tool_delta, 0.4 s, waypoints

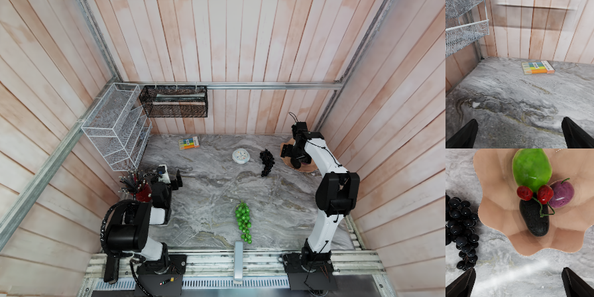R 366 763 567, 14 94 30, 94 -3 -35, 94. L -279 790 495, -10 20 97, 99 -4 11, 94. Camera 909, 0 77 64, 100 1 0

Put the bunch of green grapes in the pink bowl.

R355434465500504486501 L500500500
